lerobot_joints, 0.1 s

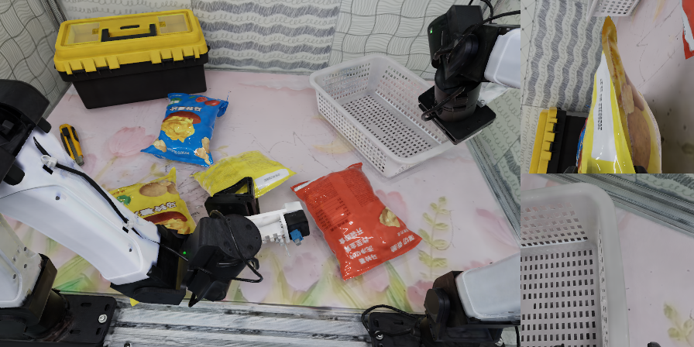R joints 1 81 63 -45 29 60, 335 -374 169, 39 -48 -79, -87 -47 -14, 46. L joints -83 100 29 48 -68 53, 196 -1 120, 96 -22 -19, -24 -23 -94, 34. Camera -122 -27 556, 63 2 -77, 5 -100 2
{"right_j1.pos": 0.9, "right_j2.pos": 81.3, "right_j3.pos": 62.7, "right_j4.pos": -45.0, "right_j5.pos": 29.4, "right_j6.pos": 59.7, "right_grip.pos": 49, "left_j1.pos": -83.3, "left_j2.pos": 99.5, "left_j3.pos": 28.8, "left_j4.pos": 47.9, "left_j5.pos": -68.4, "left_j6.pos": 53.5, "left_grip.pos": 37}

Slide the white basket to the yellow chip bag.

{"right_j1.pos": 0.9, "right_j2.pos": 81.3, "right_j3.pos": 62.7, "right_j4.pos": -45.0, "right_j5.pos": 29.4, "right_j6.pos": 59.7, "right_grip.pos": 48, "left_j1.pos": -83.4, "left_j2.pos": 99.8, "left_j3.pos": 29.1, "left_j4.pos": 47.7, "left_j5.pos": -68.4, "left_j6.pos": 53.5, "left_grip.pos": 29}
